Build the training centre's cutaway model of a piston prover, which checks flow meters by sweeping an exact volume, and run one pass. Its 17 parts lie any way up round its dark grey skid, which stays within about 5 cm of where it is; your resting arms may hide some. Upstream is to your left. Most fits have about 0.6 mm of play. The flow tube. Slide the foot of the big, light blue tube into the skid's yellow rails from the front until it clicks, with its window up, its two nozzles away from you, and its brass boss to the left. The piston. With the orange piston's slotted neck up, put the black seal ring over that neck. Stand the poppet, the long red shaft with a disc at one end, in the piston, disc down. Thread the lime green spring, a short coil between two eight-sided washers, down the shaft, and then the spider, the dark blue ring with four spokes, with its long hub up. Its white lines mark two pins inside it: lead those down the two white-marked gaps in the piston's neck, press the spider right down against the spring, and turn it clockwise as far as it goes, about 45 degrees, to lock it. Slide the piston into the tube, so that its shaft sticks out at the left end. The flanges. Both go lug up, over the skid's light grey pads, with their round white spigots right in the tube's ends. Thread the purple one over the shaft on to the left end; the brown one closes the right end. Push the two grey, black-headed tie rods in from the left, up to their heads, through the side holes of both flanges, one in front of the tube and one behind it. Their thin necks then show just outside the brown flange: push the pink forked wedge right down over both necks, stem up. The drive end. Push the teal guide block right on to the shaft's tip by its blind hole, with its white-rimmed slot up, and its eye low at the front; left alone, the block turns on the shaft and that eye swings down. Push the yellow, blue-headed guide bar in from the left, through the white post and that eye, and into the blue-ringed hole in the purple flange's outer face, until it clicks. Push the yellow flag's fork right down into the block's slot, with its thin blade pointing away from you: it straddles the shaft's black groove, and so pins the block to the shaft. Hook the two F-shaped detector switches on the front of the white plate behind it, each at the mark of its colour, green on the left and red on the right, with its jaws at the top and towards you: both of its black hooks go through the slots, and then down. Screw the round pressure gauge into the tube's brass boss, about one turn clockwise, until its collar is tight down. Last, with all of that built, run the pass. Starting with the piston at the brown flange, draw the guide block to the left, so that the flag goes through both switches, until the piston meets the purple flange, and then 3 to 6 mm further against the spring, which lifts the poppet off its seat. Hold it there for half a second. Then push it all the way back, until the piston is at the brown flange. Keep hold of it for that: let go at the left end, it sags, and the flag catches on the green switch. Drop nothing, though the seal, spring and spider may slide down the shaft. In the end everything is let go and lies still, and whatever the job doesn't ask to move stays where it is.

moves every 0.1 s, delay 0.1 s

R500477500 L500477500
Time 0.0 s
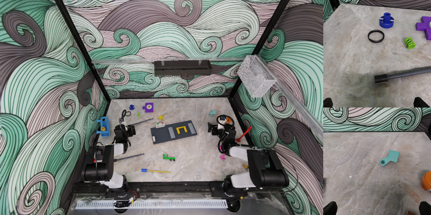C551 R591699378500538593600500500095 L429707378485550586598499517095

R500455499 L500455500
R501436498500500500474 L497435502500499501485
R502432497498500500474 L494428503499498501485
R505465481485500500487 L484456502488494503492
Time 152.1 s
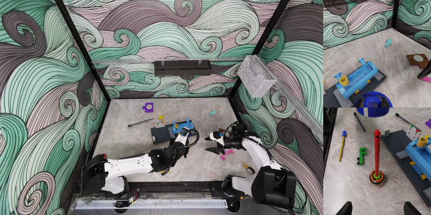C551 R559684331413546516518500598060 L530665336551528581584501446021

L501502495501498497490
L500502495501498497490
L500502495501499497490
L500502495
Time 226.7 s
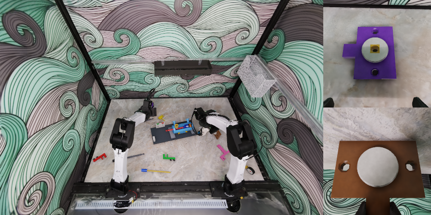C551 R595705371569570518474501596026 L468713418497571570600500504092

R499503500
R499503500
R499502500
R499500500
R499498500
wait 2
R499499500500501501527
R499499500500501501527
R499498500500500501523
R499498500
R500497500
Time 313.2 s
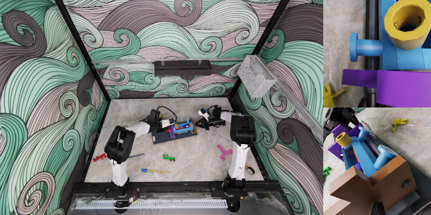C551 R555709380406535504521547586000 L505711380557573539519534408015

R503501500 L499500499499499501521
R507501501500501500500 L499500499500499501521
R509501502 L499500499499499501518
R510501503 L498501498
R512501504 L498501499
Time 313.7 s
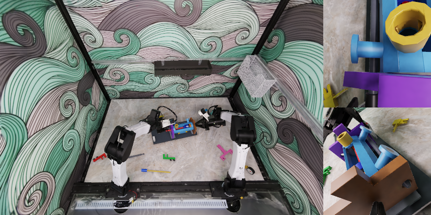C551 R555708379406535504521547586000 L506711380557573539519535408036

R515502506 L498502498
R517504507 L498501498
R516504507
R515504506
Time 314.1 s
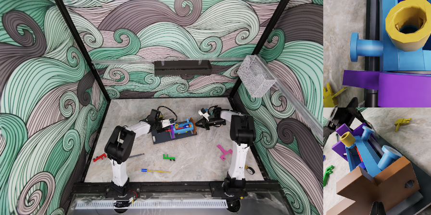C551 R555708379406534502519548586000 L505711380556573539520534408036

R514504507501503499500
R514504508501503499500
R514504509501503499500
R514505509501503499500
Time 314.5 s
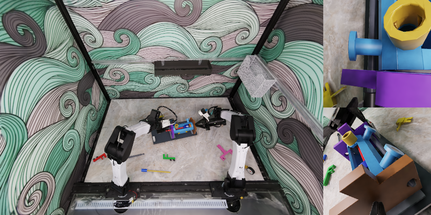C551 R556707379406534501518548586000 L505711380556574539520534408036

R512505507501503499500
R507504504
R502502502
R500502501
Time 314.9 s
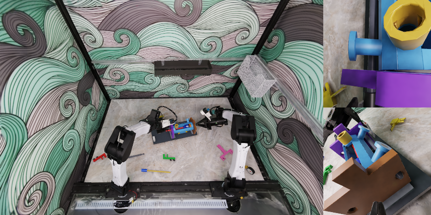C551 R559708380406534504521548585000 L505711380556574539520534408036

R500502501
hold
hold
hold
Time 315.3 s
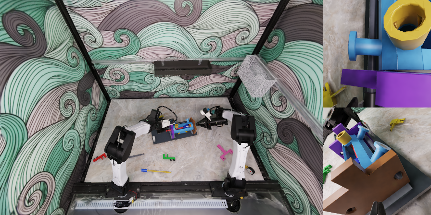C551 R559708381406534504521547586000 L505711380556574539520534408036

hold
hold
L492491496
L485483493
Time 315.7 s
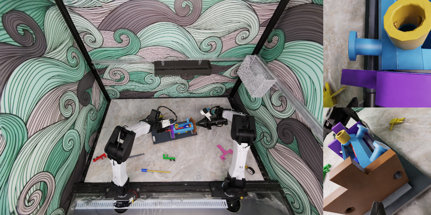C551 R559709381406535504521547586000 L505711380556574539520534408036

L481476488
L478473486
L472481480498501502500
L467490474495501504500
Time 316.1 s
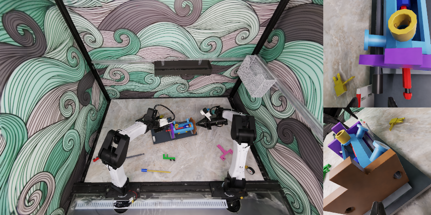C551 R559709381406535504521547586000 L500702377555572541522536409036

L467498472493501505500
L465502471491502506500
L464504469491502506500
L462504467490502506500
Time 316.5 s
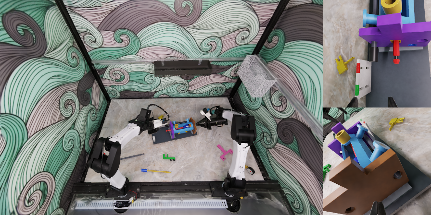C551 R559709381406535504521547586000 L489698371551576540522533408036

L473505473492502505500
L474505474492503505500
L471507472491503505500
L463508468490502506500
